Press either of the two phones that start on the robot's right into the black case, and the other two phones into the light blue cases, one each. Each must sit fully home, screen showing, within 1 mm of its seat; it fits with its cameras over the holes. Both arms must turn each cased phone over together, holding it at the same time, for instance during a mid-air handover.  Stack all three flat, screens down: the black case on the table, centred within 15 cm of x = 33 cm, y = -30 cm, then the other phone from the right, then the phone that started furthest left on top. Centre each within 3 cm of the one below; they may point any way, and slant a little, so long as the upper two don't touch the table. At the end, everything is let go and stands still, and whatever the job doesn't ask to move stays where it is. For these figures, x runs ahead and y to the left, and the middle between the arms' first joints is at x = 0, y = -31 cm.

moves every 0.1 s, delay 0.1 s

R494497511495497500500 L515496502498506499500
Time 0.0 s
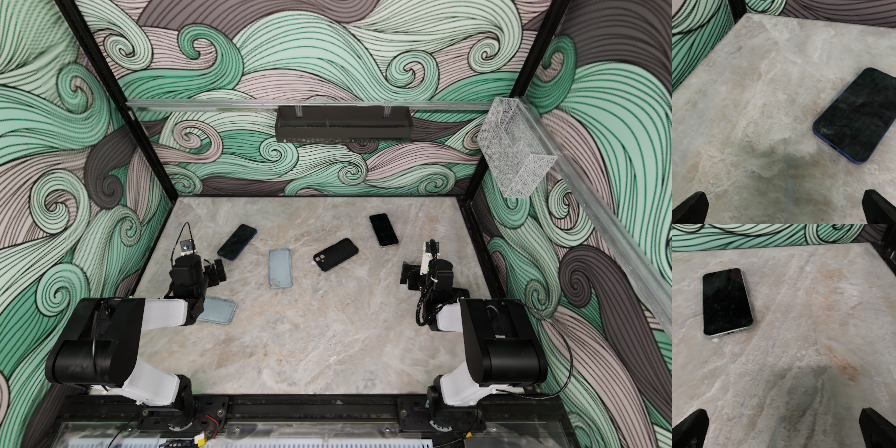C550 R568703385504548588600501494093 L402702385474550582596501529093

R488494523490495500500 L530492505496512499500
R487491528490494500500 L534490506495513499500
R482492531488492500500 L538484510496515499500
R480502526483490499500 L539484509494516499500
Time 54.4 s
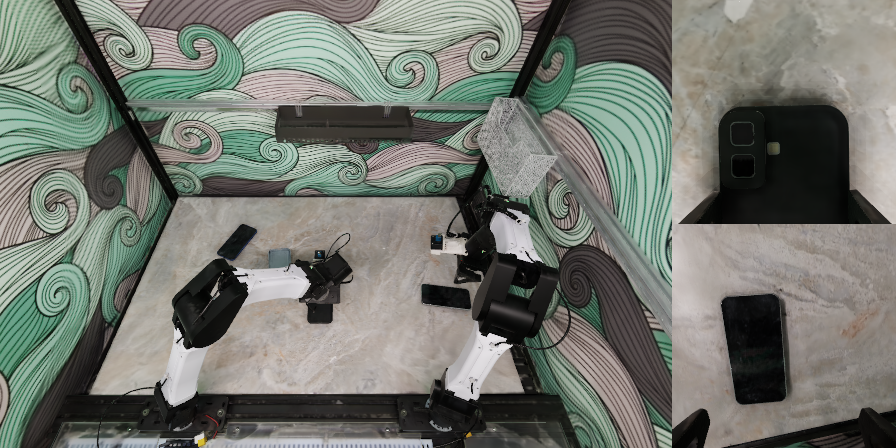C550 R590692374483598508520496598092 L492719370502591542600498499074

R506513473490496497500 L497503497
R506513472490496498500 L498503497
R505513471490496498500 L498503498
R503512472489498499500 L498503498
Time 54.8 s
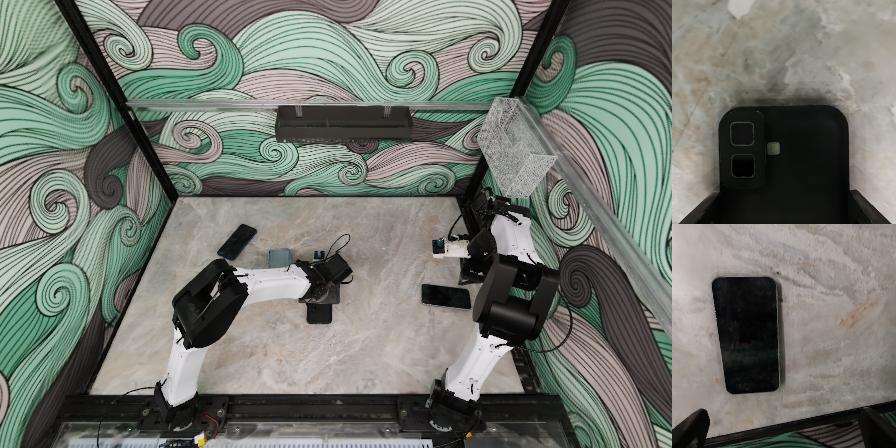C550 R593693374488599510515492599092 L492719370502591542600499499074

R499511472488499501500 L499502498
R497511472487500502500 L499502498
R496511471487500503500 L499502498
R496511470486501503500 L499502498
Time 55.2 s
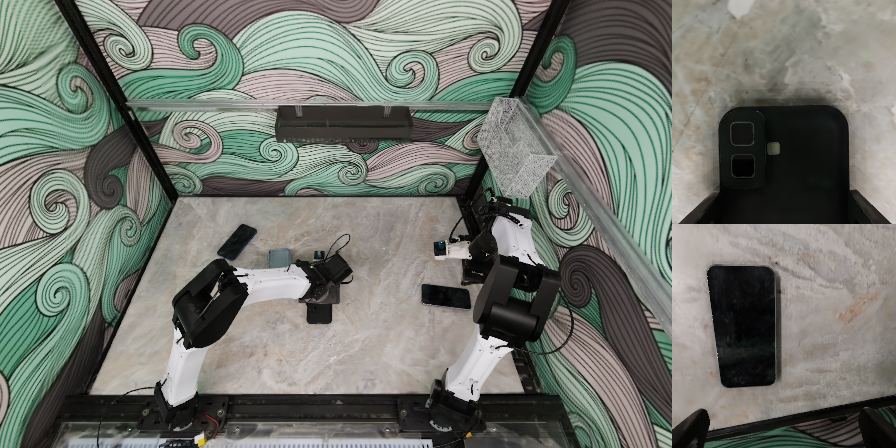C550 R594693374489599511513491599092 L492719370502591542600499499074

R495511470486501503500 L499502498
R495509473487501503500 L499502498
R494507477489500503500 L499502498
R495504483492500503500 L499502498
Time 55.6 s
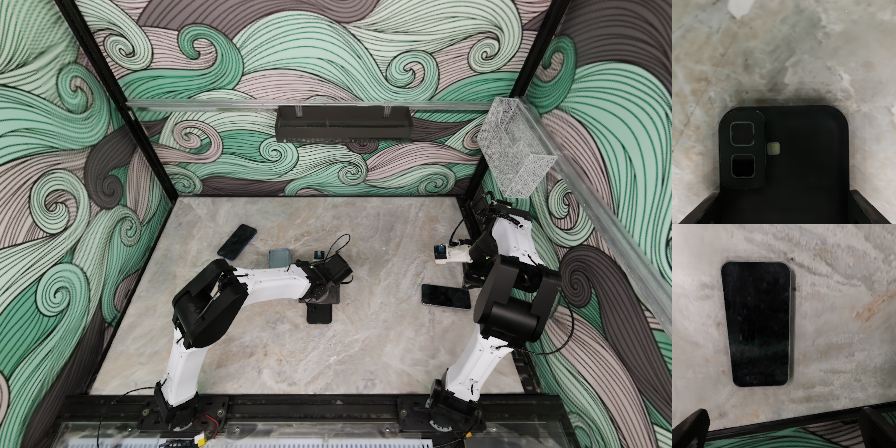C550 R594695370489599505514497599092 L492719370502591542600499499074

R496503488494500502500 L499502498
R497502493496500501500 L499502498
R498502497 L499502498
R499502500 L499502498
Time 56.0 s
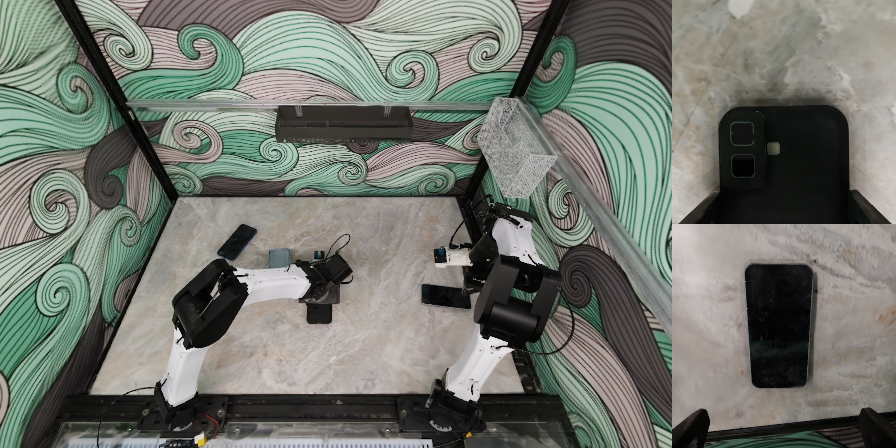C550 R594695367488599500514502599092 L492719370502591542600499499074

R499502501 L499502498
R499502501 L499502499
R500502502 L499502499
R500502501 L499502498
R500502501 L499502498
R500502501 L499502498
R500502501 L499502499
R500502501 L499502499
L499502498
L500502498
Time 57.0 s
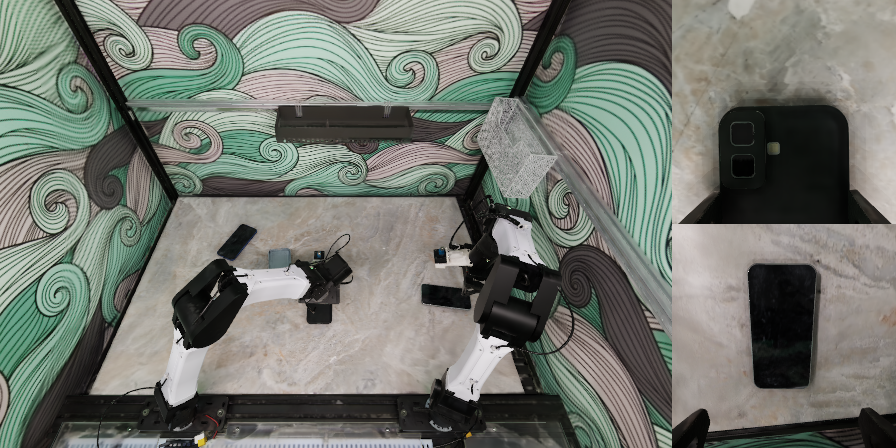C550 R593696367487599499514503599092 L492719370502591542600499499074

L500502498
L499502499
L499500500500500500520
L500499501500500500520
L501498501501500500516
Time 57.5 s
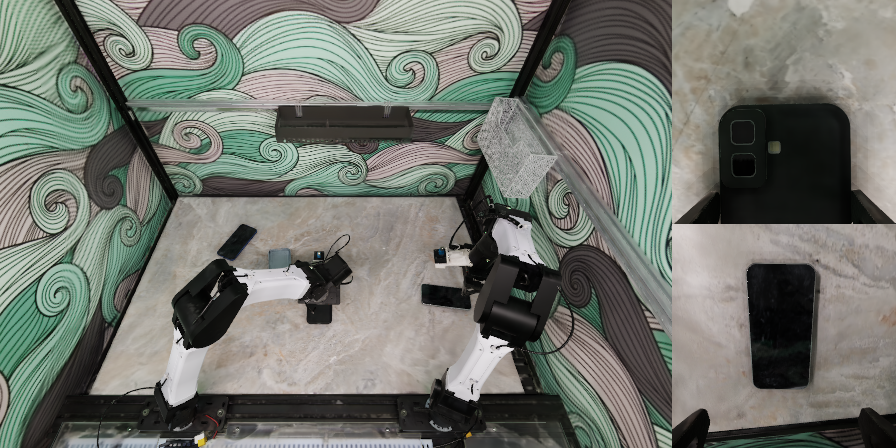C550 R594696367488599499514502599092 L491720369501591541600500499092

L504494504
L504482505504500497500
L504470505506500494500
L504455506508500491500
L506441507511500488500
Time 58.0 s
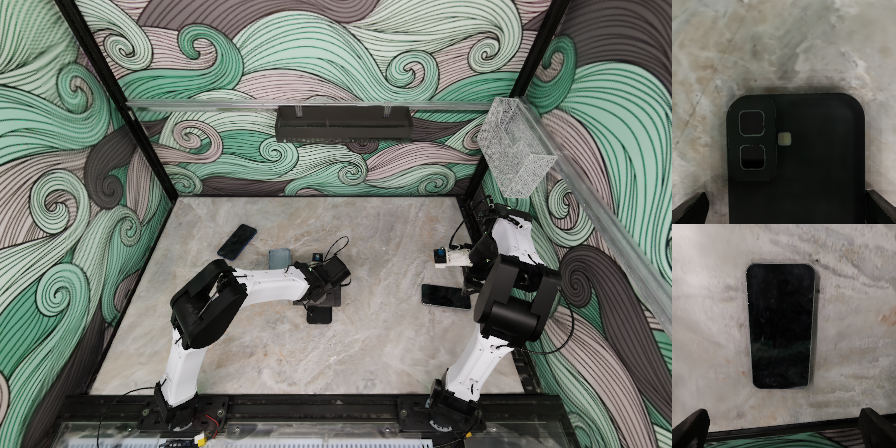C550 R594696367488599499514502599092 L489719367501592540600500499092

L502434513511499488500
L495436516510498490500
L481450520507496494500
L469461524504495498500
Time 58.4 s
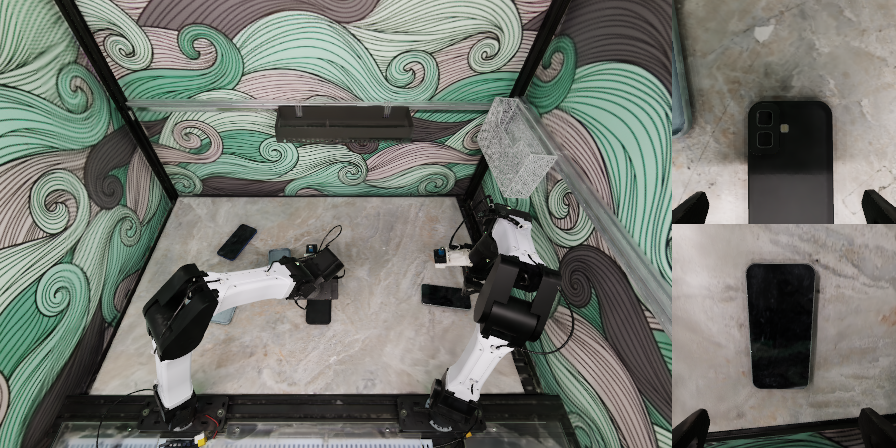C550 R594696367488599499514502599092 L488705369508589545600491500093

L473470521503496499500
L471476519502497500500
L470479519501498501500
L467480521501497501500
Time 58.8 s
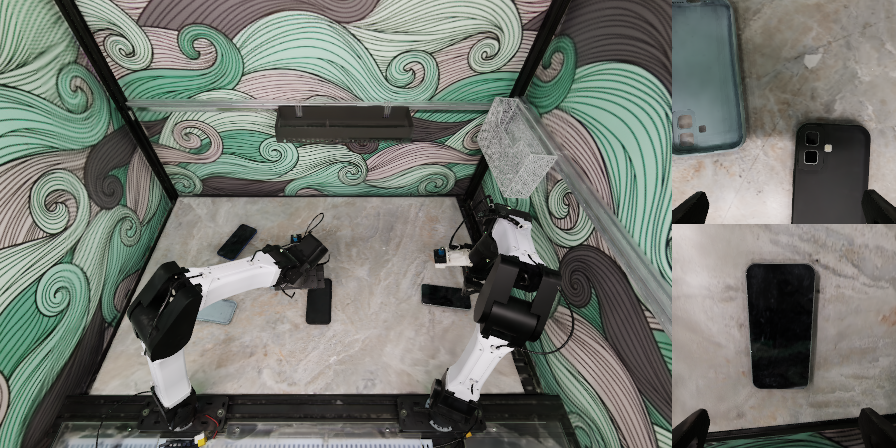C550 R594696367488599499514502599092 L477703374503591542600494506093

L474480519502498501500
L480482517503499500500
L486482516504500500500
L487483516504499499500
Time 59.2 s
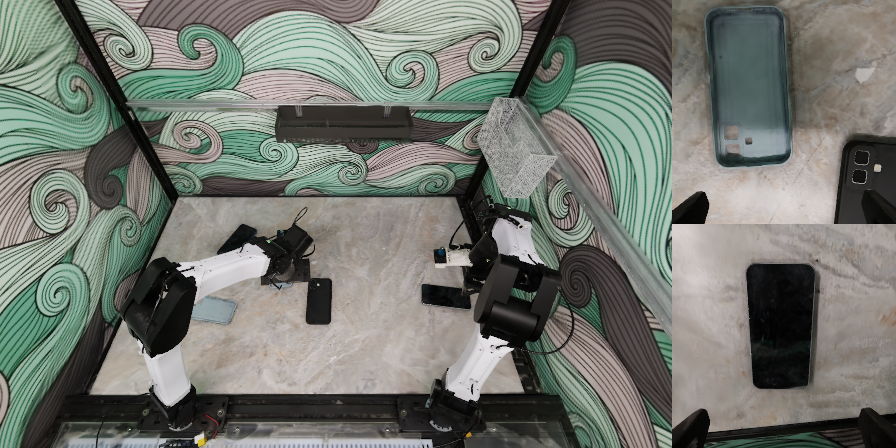C550 R594696367488599499514502599092 L467704377498592539600498510093

L486483516504499500500
L489484515504499499500
L492484514505500499500
L494484514505500499500
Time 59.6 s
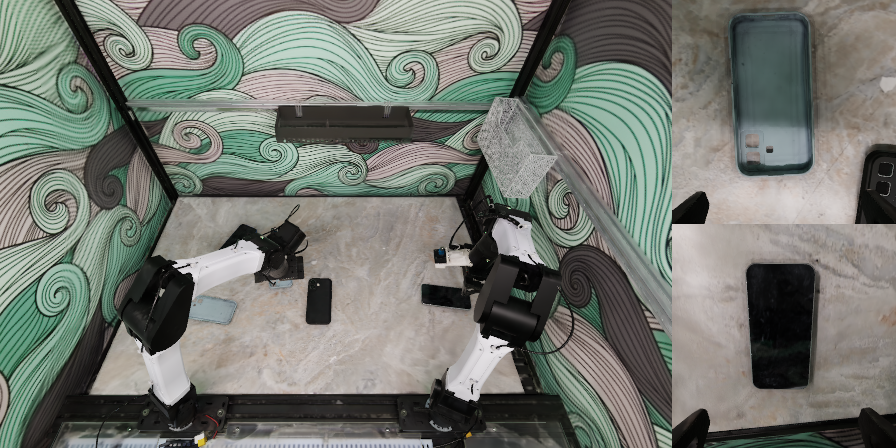C550 R594696367488599499514502599092 L463705379496593537599500512093

L494485514505499499500
L494485514505499499500
L493486514504499500500
L496486513505500499500
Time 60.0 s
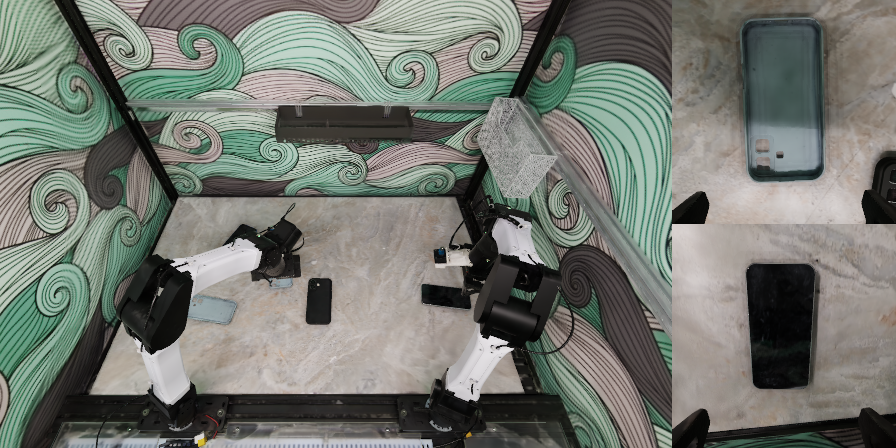C550 R594696367488599499514502599092 L460705380495593536599501513093

L499486512505500499500
L502485512505500499500
L502485511505500499500
L502485511505500499500
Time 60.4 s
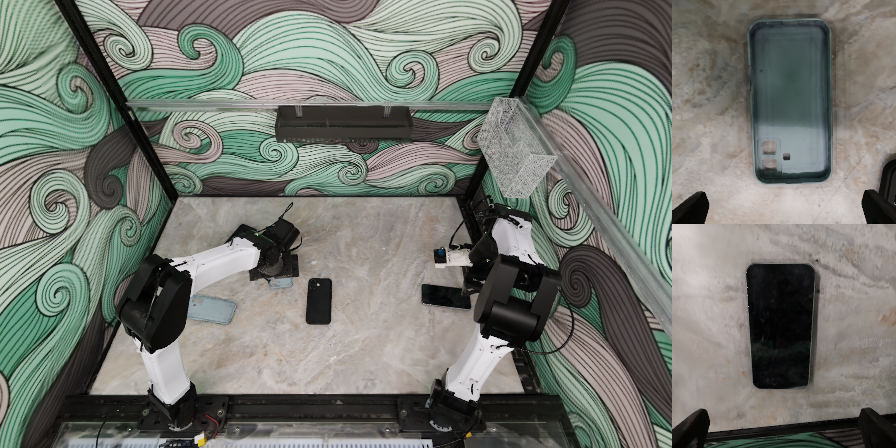C550 R594696367488599499514502599092 L459705380494593536599501513093

L502485512506500498500
L503485512506500498500
L503486511506500498500
L503487510505500498500
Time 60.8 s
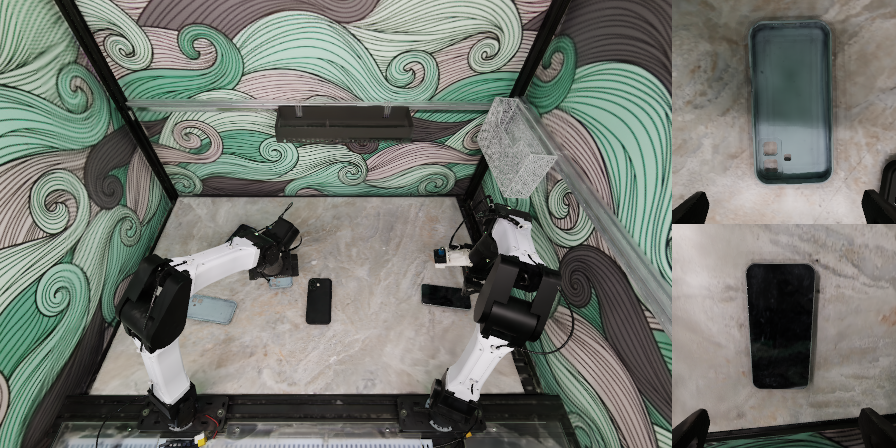C550 R594696367488599499514502599092 L459704381495593537599501512093

L502490507504500499500
L500492505503499499500
L499495503
L499497502
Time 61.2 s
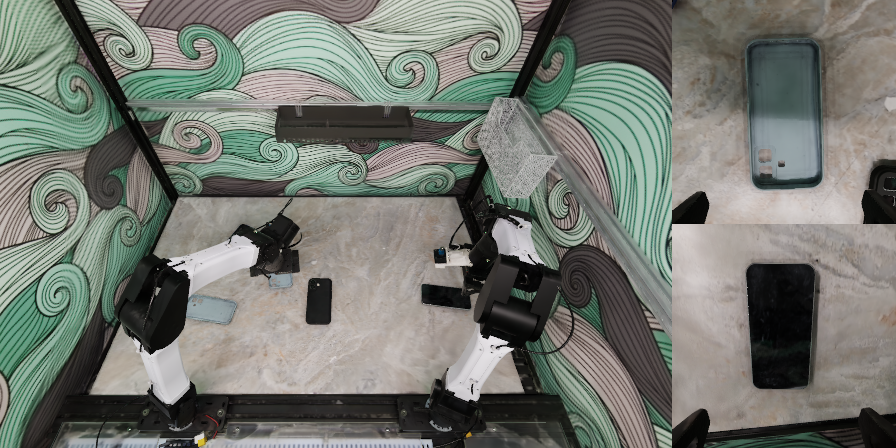C550 R594696367488599499514502599092 L460702382496592539599499512093

hold
hold
hold
L499512509501499500500
L499523519502499499500
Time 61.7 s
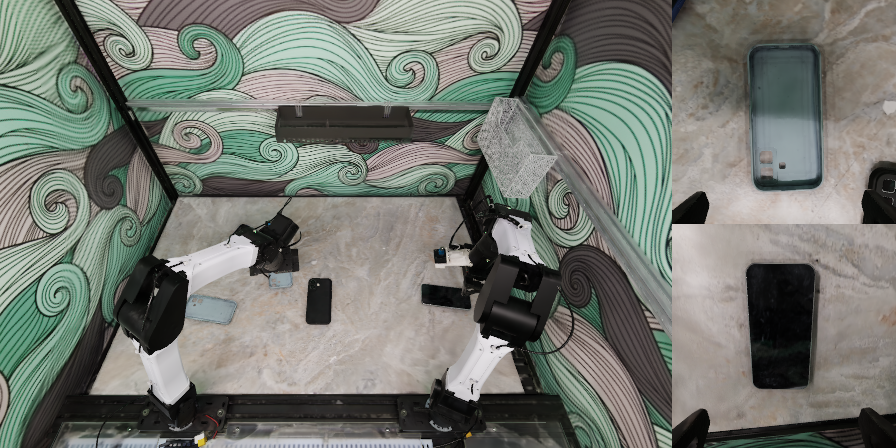C550 R594696367488599499514502599092 L460701383496591541599499513093

L498531523503499499500
L498539521
L499540515
L499538511497501502500
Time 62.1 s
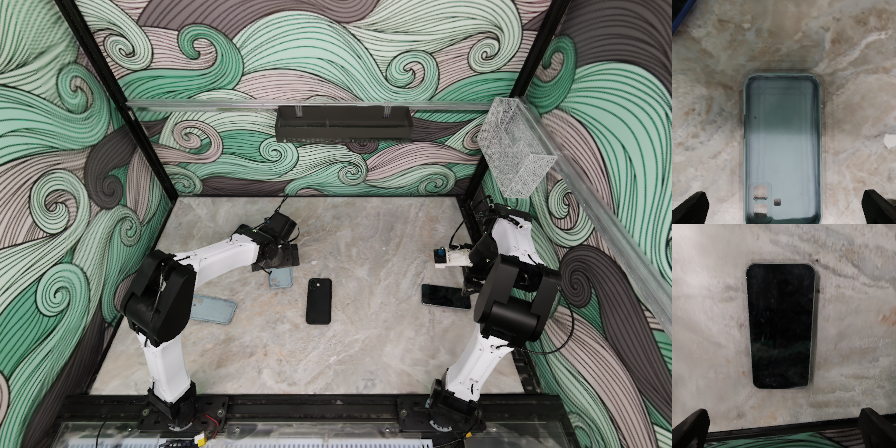C550 R594696367488599499514502599092 L459706391497589545599496515093

L499534507496501502500
L499528504496501501500
L500524503496501501500
L501521503497501501500
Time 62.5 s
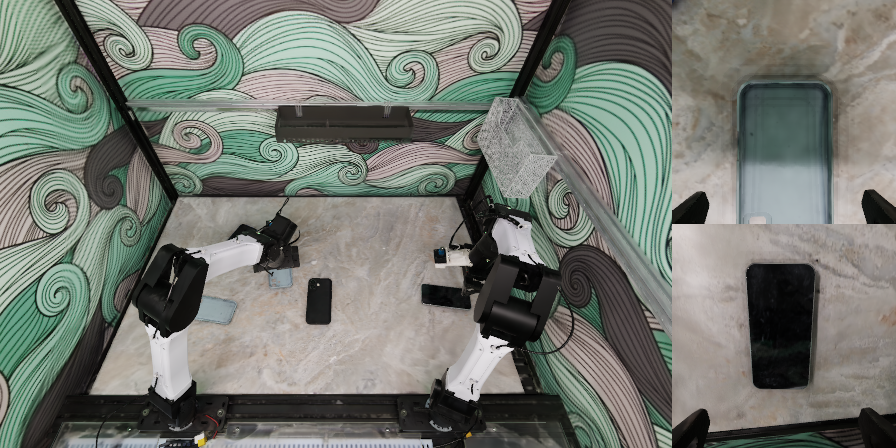C550 R594696367488599499514502599092 L458712393496590544599497516093

L502523502496502501500
L501524501495502502500
L500524501495501502500
L500524500495501502500
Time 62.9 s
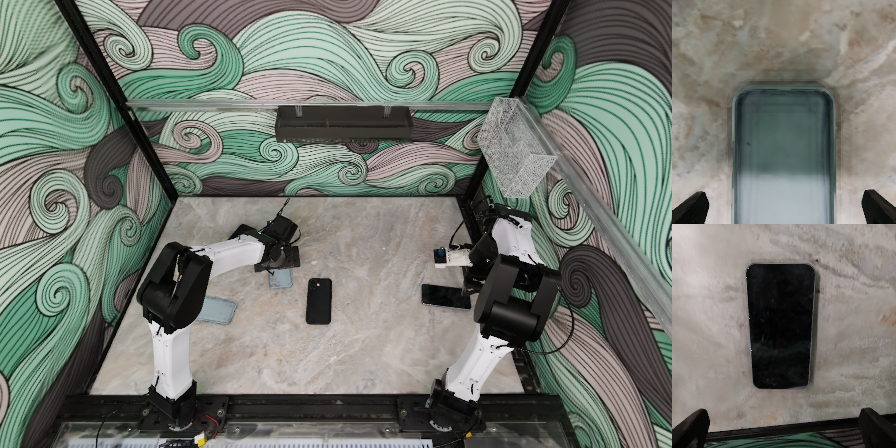C550 R594696367488599499514502599092 L458714395495590544599498515093

L500521498495501501500
L500519497495501501500
L500516497496501501500
L501516497496502501500
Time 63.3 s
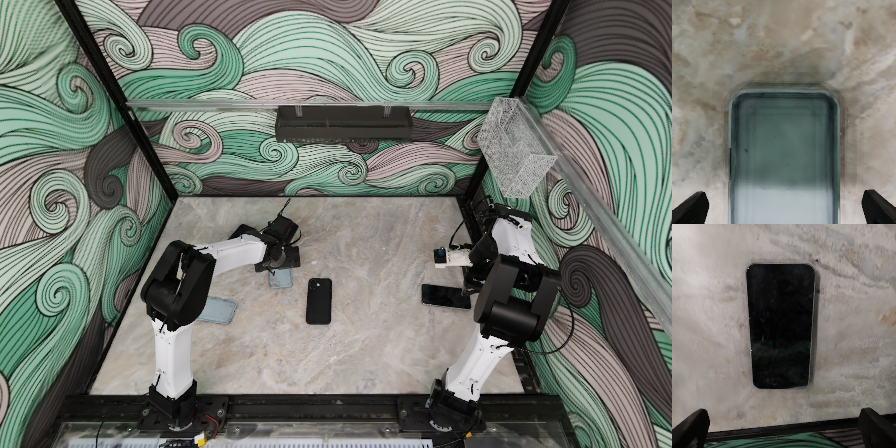C550 R594696367488599499514502599092 L458715396495590543599498516093

L501517496496502501500
L501517496496502501500
L501515496496501501500
L501509496
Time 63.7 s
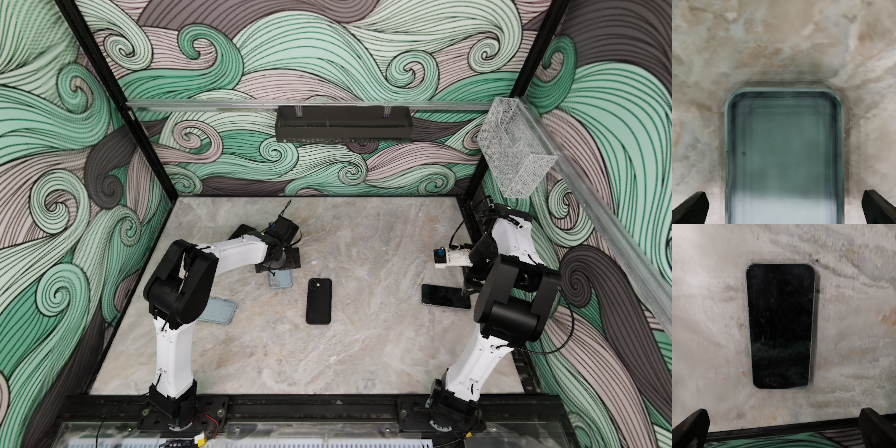C550 R594696367488599499514502599092 L458719395494591541599500515093

L501504498
L502500499
hold
hold
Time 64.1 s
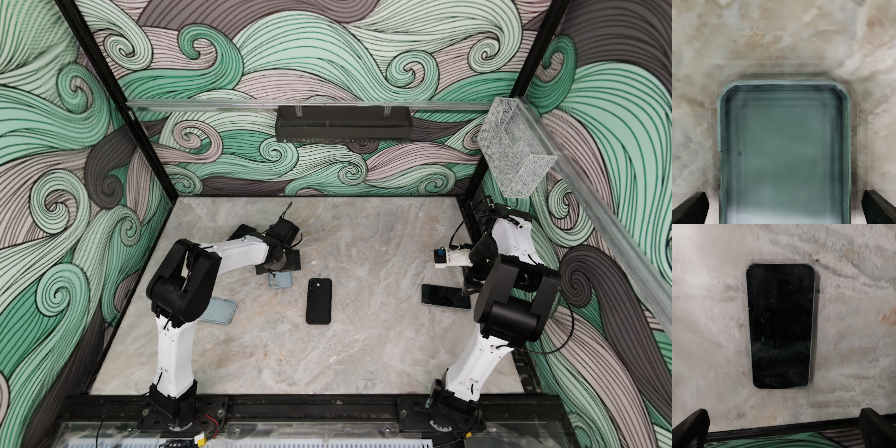C550 R594696367488599499514502599092 L458719395494591540599500515093

hold
hold
L500500499500500500463
L500500498500500500463
L500501498500500500481
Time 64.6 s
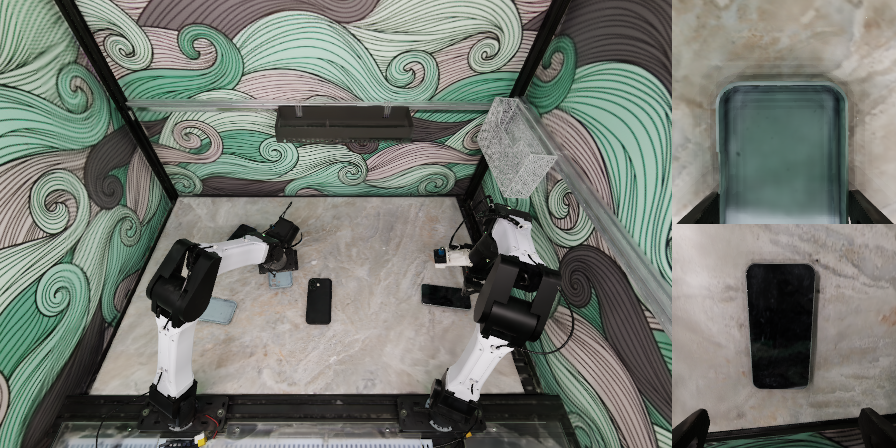C550 R594696367488599499514502599092 L459719395495591540599499514074

L500500499500500500483
L499500499500500500483
L499500499500500500483
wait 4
L502486497503500498490
L504471496505500497490
L514463490506501496490
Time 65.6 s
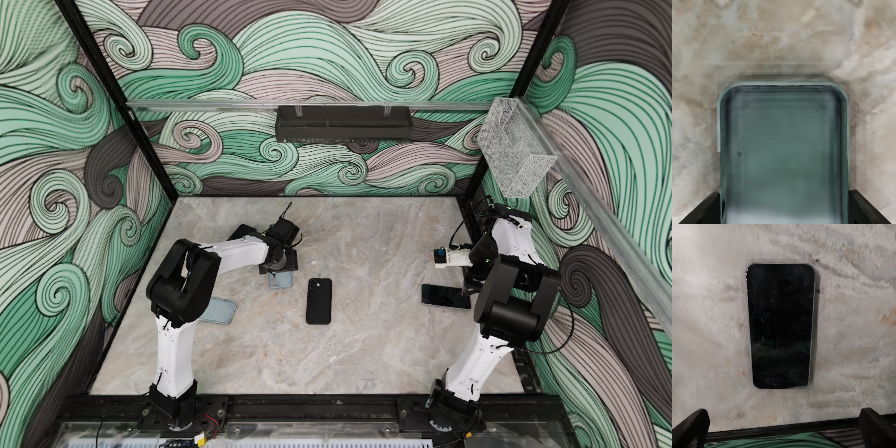C550 R594696367488599499514502599092 L458719394495591540599499514074

L524456488507501496490
L523466488506501497490
L525477483503500498490
L524484482
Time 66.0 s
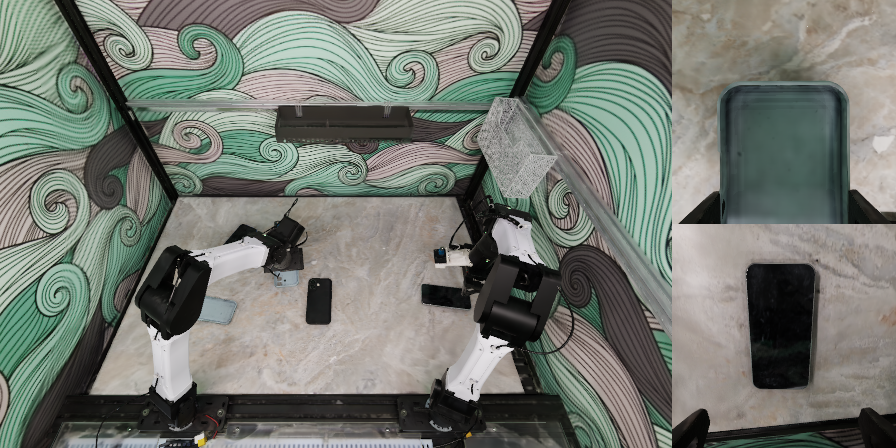C550 R594696367488599499514502599092 L467710390501589545599494509074

L527483479502498500490
L533481479503499500490
L536480480503499499490
L536479483503498499490
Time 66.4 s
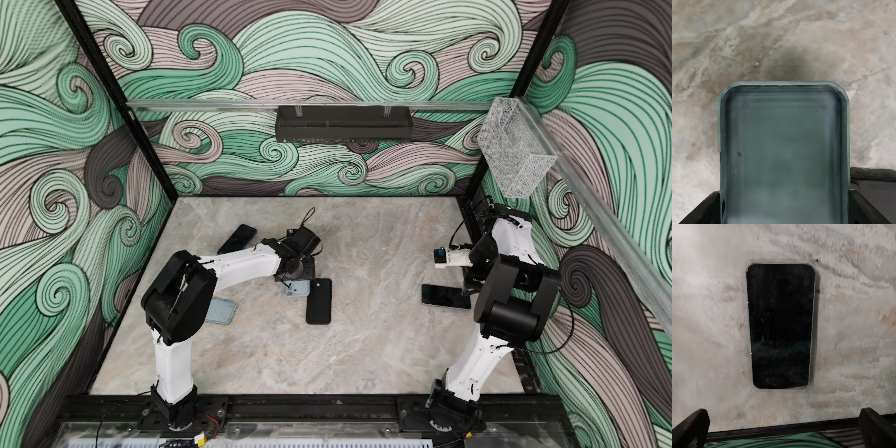C550 R594696367488599499514502599092 L478709381502590543600495506074

L523483490503497499490
L522489488502497500490
L523496484501497502490
L530497482501497502490
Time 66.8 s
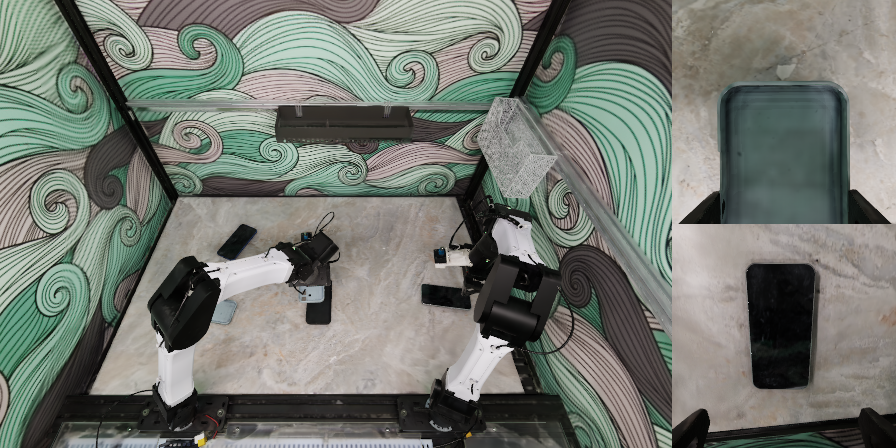C550 R594696367488599499514502599092 L487705375504590544600493505074

L525498486501498502490
L524501485501498502490
L524502484500497502490
L529502483501497502490
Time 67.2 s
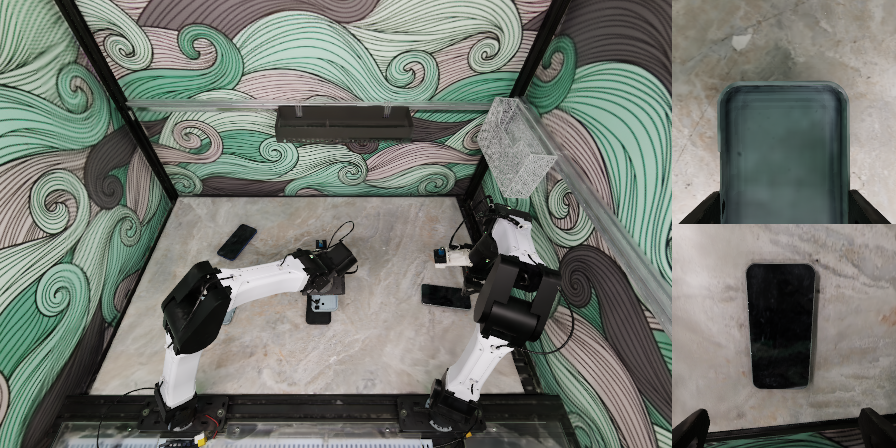C550 R594696367488599499514502599092 L497706369505590543600493502074

L523501486501498502490
L523503484501498502490
L524504484501498503490
L530505483501498502490
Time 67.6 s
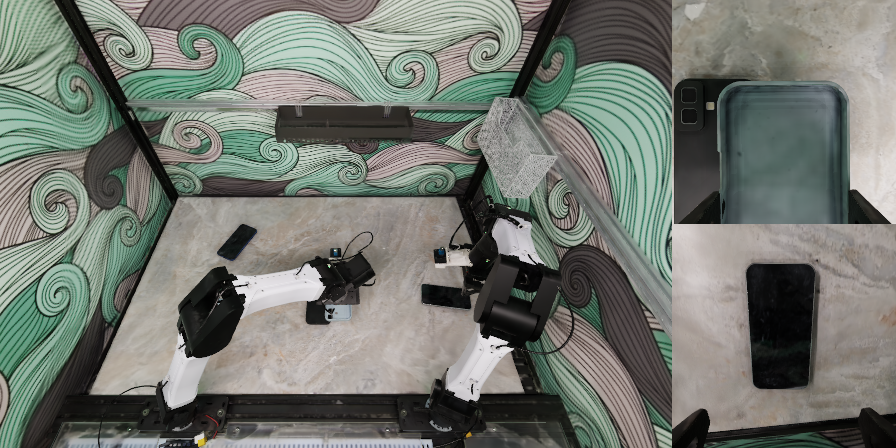C550 R594696367488599499514502599092 L508707362507590542600493500074

L522504486501498503490
R496514500502500500500 L520506484501498503490
R492528500504501500500 L520508486501498503490
R488539501506501499500 L524511485501498503490
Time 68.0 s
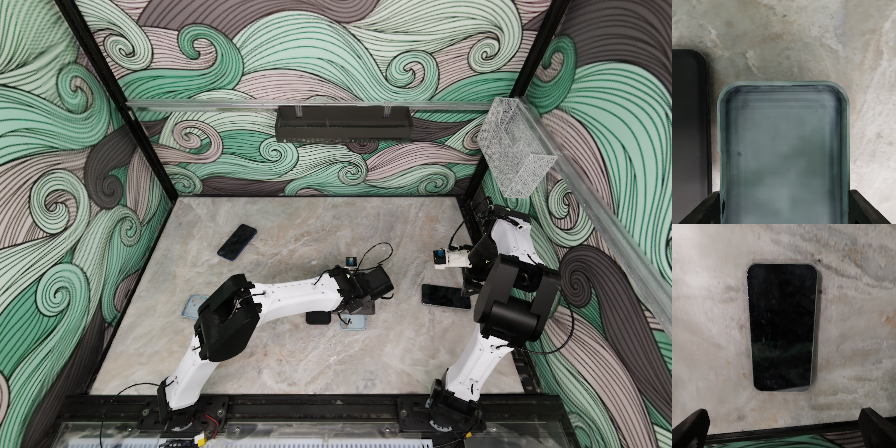C550 R592701365487599497514505599092 L517709356508591542600492498074

R492523508509501498500 L516509490501498504490
R495516516511501497500 L512511490501498504490
R497511519511501497500 L507510493501497505490
R495514515509501498500 L507511495501497504490
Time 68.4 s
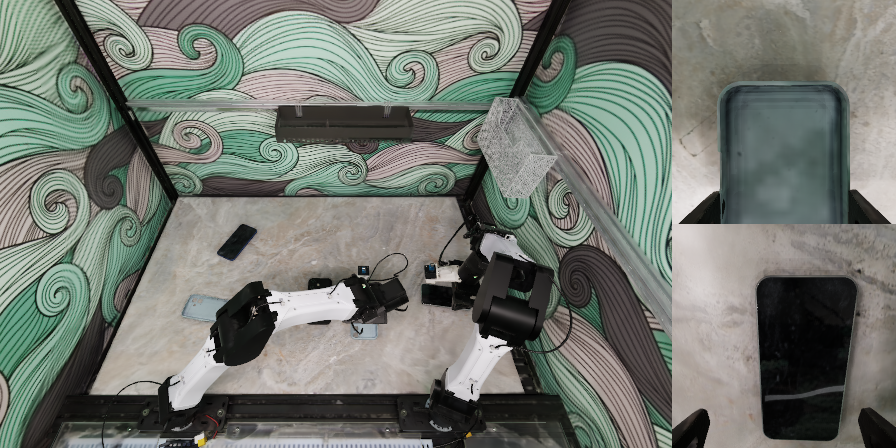C550 R589712363487599498515504599092 L525712351508591541600493497074

R494513512507501499500 L506512497501497504490
R496508512507501499500 L502509497501498504490
R497508511505501500500 L500508499502498504490
R497508510503500500500 L498507501502498504490
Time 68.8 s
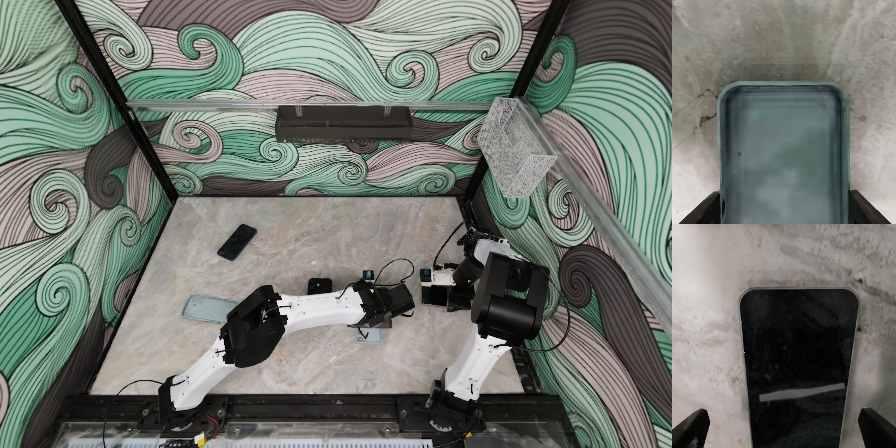C550 R588716365489599501515501599092 L527716350506592540600494497074

R497509508501500501500 L498507502502498504490
R496511505 L498508501502498504490
R496510505500500501500 L498508501502498504490
R496509505 L498508501502498504490
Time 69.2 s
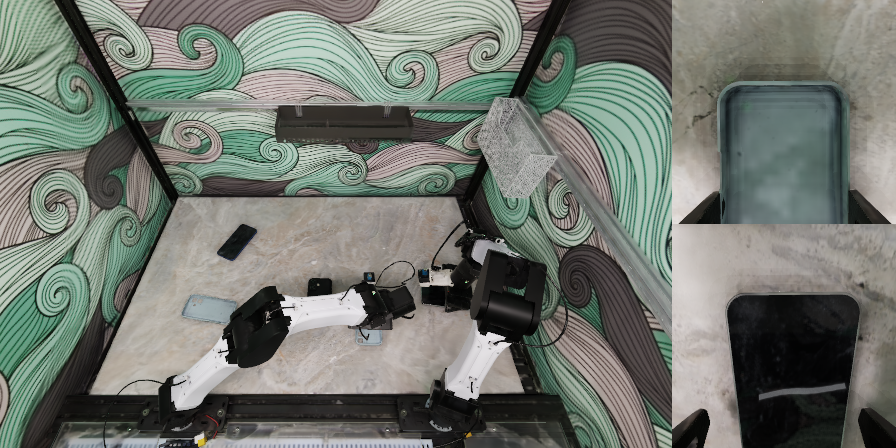C550 R588718365488599500515502599092 L527718350505592539600496498074

R496509505500500501500 L498507501502499504490
R497506504 L497505502502499504490
R498503504 L497502502502498504490
R498501504 L497502502502498503490
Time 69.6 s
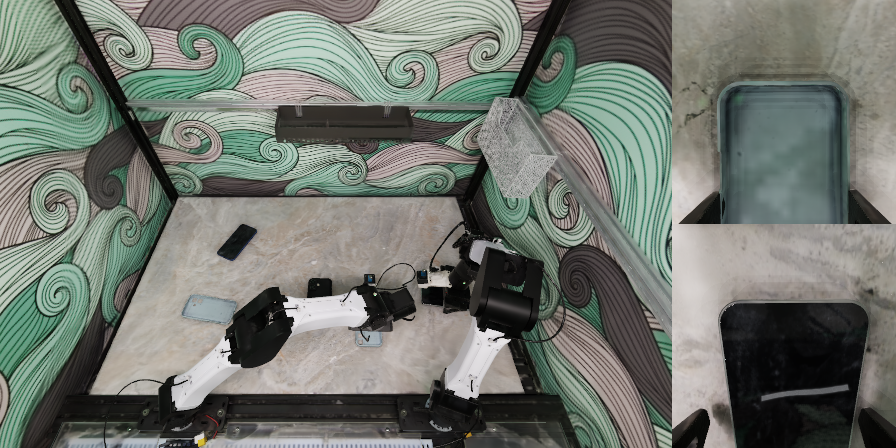C550 R587721365488599499515503599092 L527719350504592539600497498074

R498500505 L497502502502498503490
R498500505 L496502502502499504490
R498500504 L496502501502499503490
R498500504 L497502501
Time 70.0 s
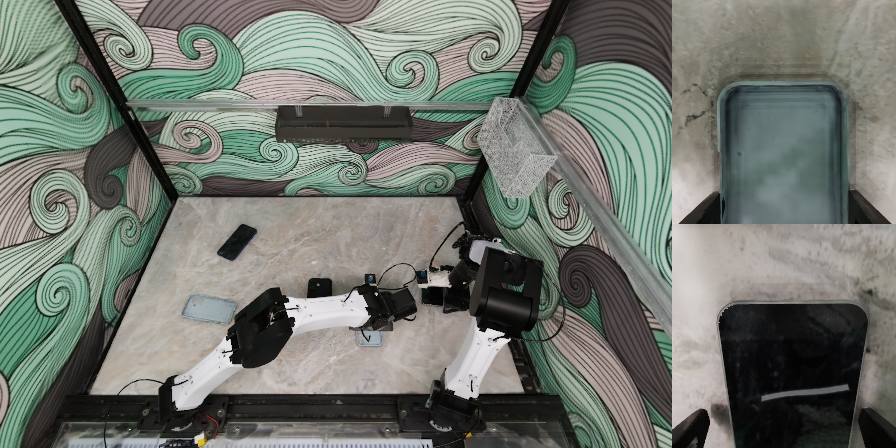C550 R587721366488599499515503599092 L527719350503591540600498498074

R499500503 L497502501
R499500502 L497502501
L497502500
L497502500
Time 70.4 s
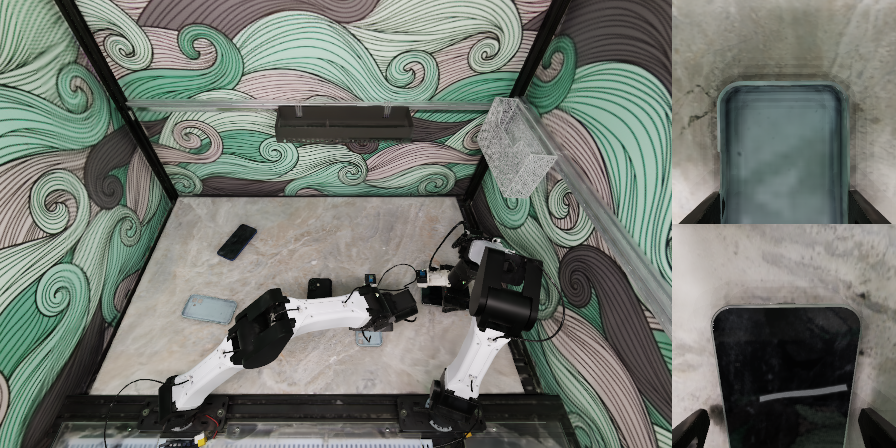C550 R587721366488599500515502599092 L527719350502591541600498499074

L498502500
L498502500
L498502500
L498502500
L499502499
L499502499
L499502499
L499502499
R500500500500500500463 L499500499500500500520
R500500500500500500463 L500499500500500500520
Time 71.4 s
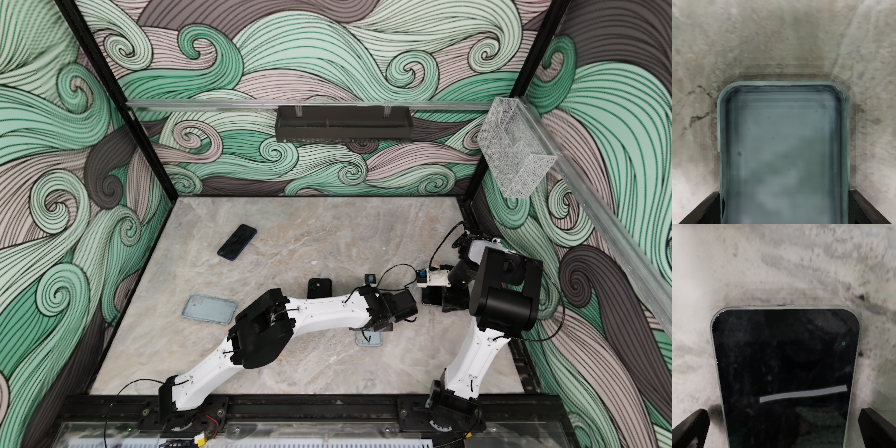C550 R587721366487599500515502599076 L527719350502591542600499499077

R500500500500500500480 L500499500500500500516
R500500500500500500485 L502497501
R500500500500500500485 L503483501502500496500
R500500500500500500485 L504470501503500493500
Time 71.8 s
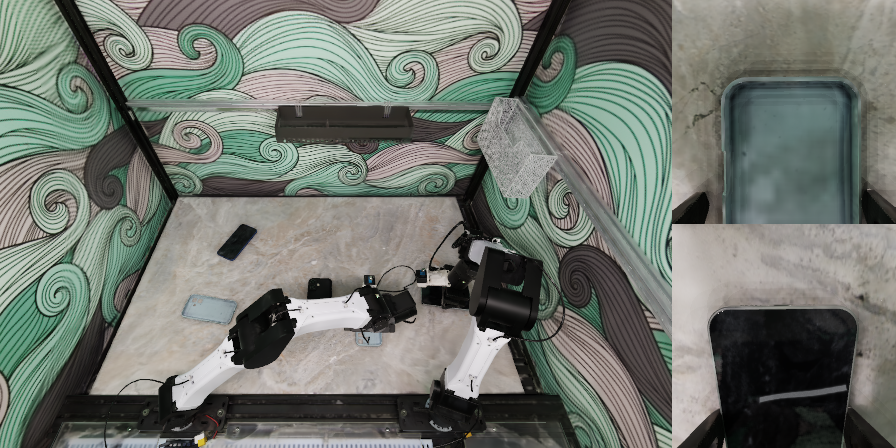C550 R587721366487599500515502599071 L526720350500591541600501499092

R500487500504500499490 L504454501504500490500
R499474500508501498490 L505437502505500487500
R494465498510504497490 L502426507505501484500
R489457498512508496490 L497423510505502483500
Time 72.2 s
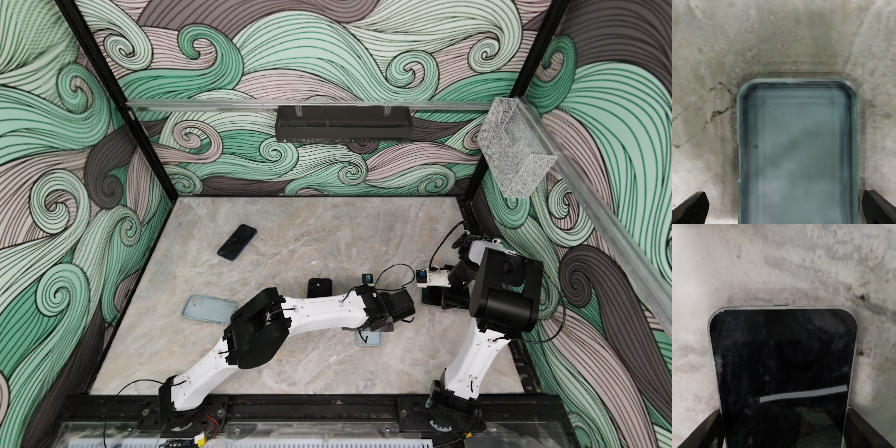C550 R586718366488599503516499599071 L525713349503590543600497499092

R483461496510512497490 L485436514504503487500
R479470492506516499490 L478450521502504489500
R483481491503516500490 L482463520501505491500
R483486490501517500490 L481470520500506492500
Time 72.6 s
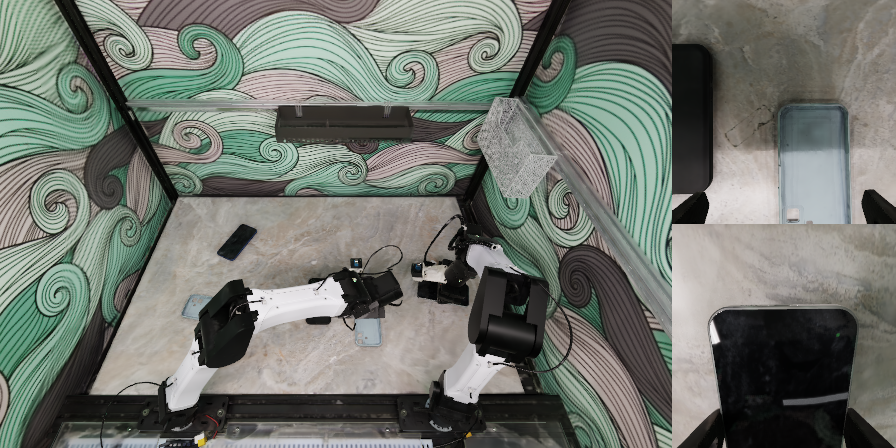C550 R580709364490599511526492596071 L515701354506589544600494499092

R484487490501518500490 L482472519500508492500
R482485490501519499490 L477472519499509492500
R489486493502516499490 L487471516500508491500
R489487494502516498490 L488471517501508491500
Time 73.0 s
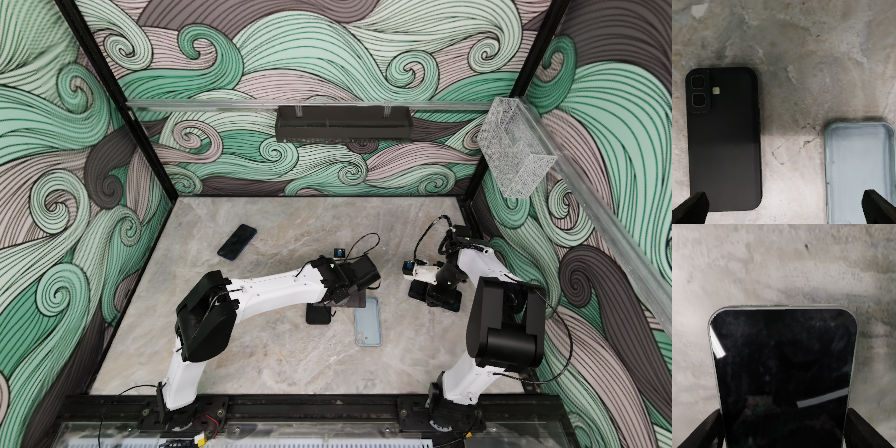C550 R573707362490599510540494592071 L503700360505591541600496496092

R488489493502518499490 L486473518501509491500
R484488491502519499490 L478476520500510492500
R488489493503515499490 L485475518501508491500
R489489494503516498490 L486473519502508491500
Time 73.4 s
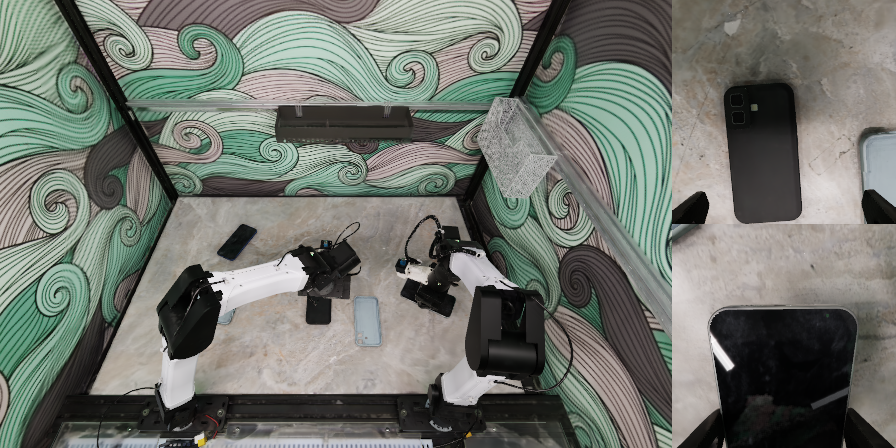C550 R567706359491599510552496585071 L493699366506593537600497492093

R489490494502517498490 L486474518503509491500
R484490492502519499490 L479476520502510492500
R489490494503516499490 L485476518503508492500
R490490494503517499490 L485475521503509492500
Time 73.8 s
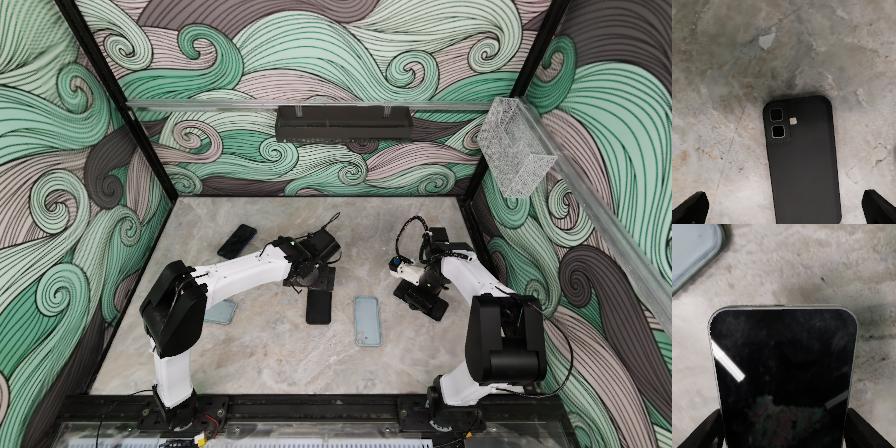C550 R561705357493599510563497577071 L483699371506594535599498489093

R489490494503518499490 L485476520503510492500
R485491493503519499490 L479477522503511492500
R489491494504515499490 L484477519504508492500
R490492495504516499490 L484477520505509492500
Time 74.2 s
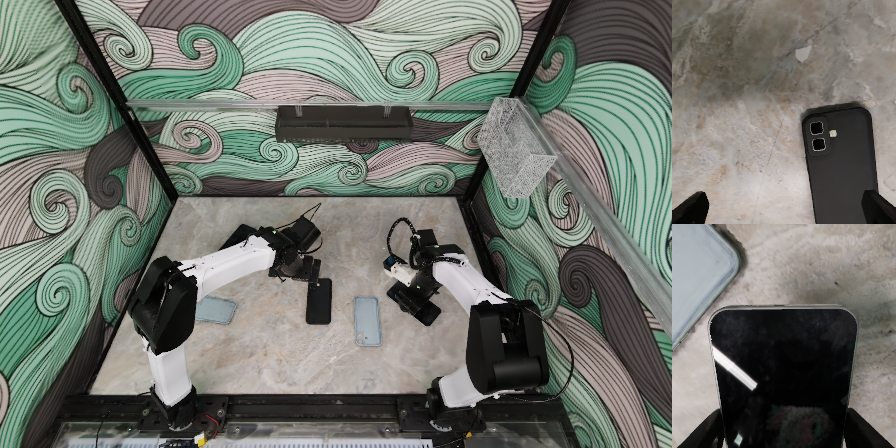C550 R555704354494599509573498568071 L473699376507595531599498485093

R488492495504518499490 L484477521505510493500
R485492494504519499490 L479478524504511493500
R489492496504516500490 L484477521505508493500
R490492497504517500490 L483478521505509493500
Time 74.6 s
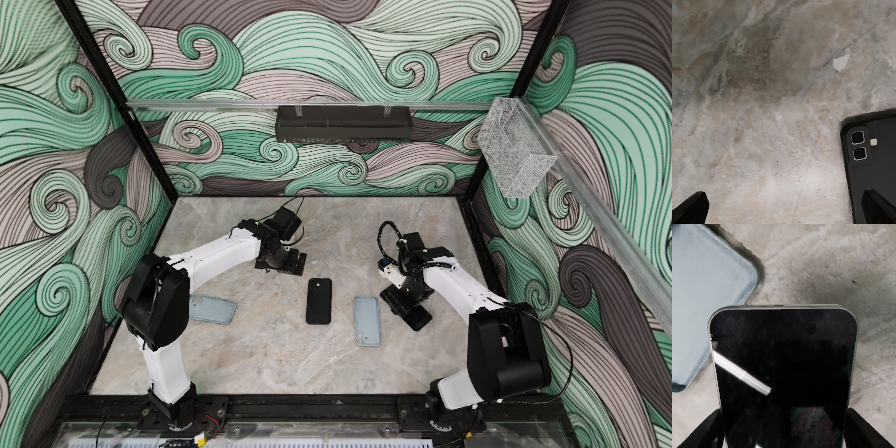C550 R550704351496600509581498558071 L463699382507595529598498481093

R488493497504518500490 L483478521505510494500
R484493495504519500490 L478479524504511494500
R489493497504516500490 L483479522505509494500
R490493497504517500490 L484480524505509494500
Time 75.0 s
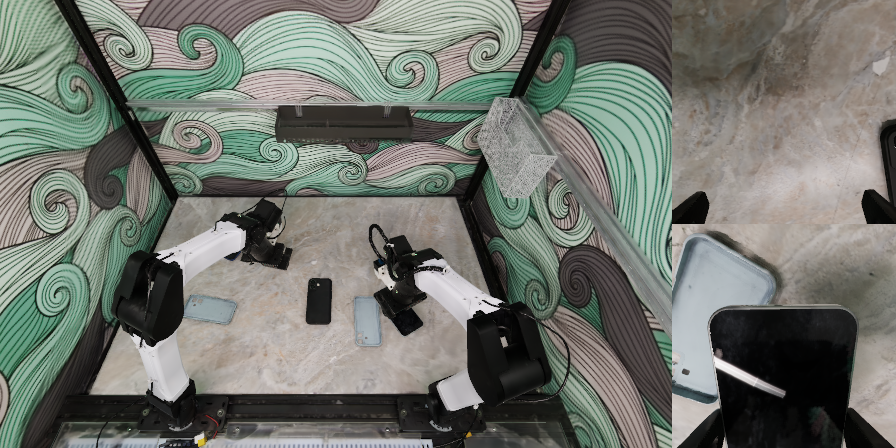C550 R544704349497600508589499546071 L453699387509596527597498477093

R488494497504518500490 L484483525505510495500
R484494496505519500490 L478486529504510496500
R488494498505516500490 L483486525504508496500
R489495499505517500490 L482488525504509496500
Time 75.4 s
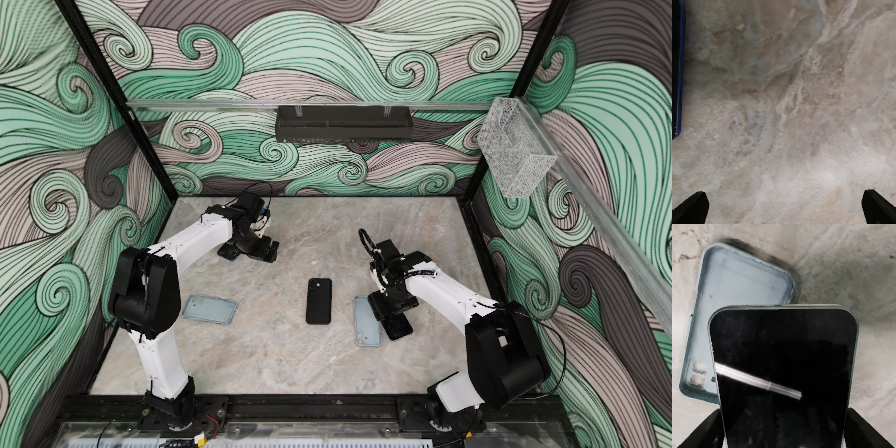C550 R538704346498600508594499534071 L444699392509596525596498473093

R488496499504518500490 L481488525504510496500
R484497498504520500490 L476488530504510496500
R487497500504516500490 L481487525505508496500
R487498502504517500490 L480488525505509496500
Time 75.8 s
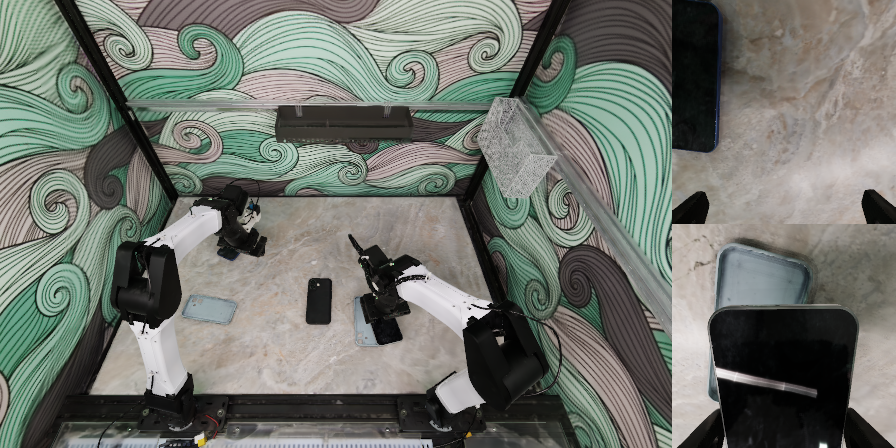C550 R533705343499600507598499520071 L434700398509597523595499469093

R485498503505518501490 L480489525505510497500
R482499503505519501490 L477489529505510497500
R484497505505515501490 L480489525505508497500
R490494510506511501490 L483489522504507496500
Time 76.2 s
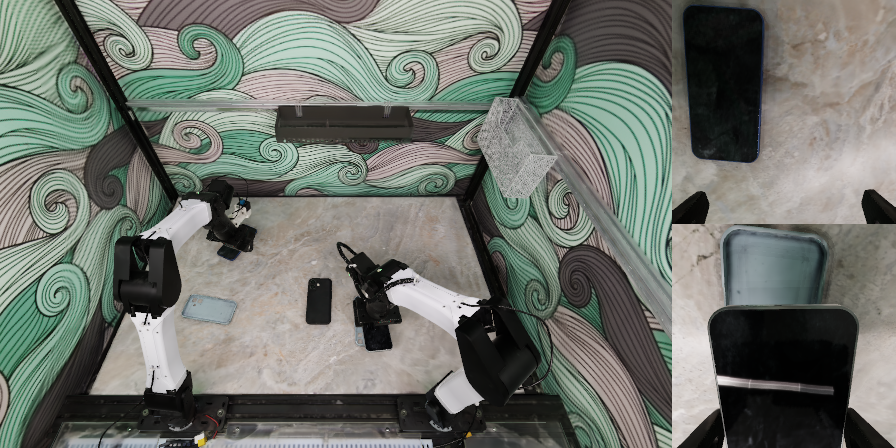C550 R529707339502600505600498506071 L424702403508598521593500464093

R495491514507508502490 L489488520505507496500
R497490514508505502490 L491488520505507496500
R497491514508503501490 L491489518505506496500
R497491513508501501490 L493488517506506496500
